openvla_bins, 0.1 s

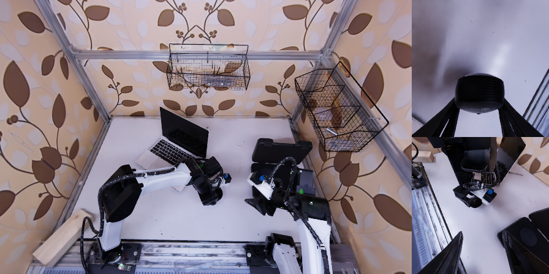R 167 201 710, -63 5 78, 55 -68 49, 63. L 22 262 868, 31 63 71, 34 63 -70, 57. Camera 888, -1 -63 -77

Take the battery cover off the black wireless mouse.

118 116 136 149 118 116 176 130 122 124 113 132 98 45
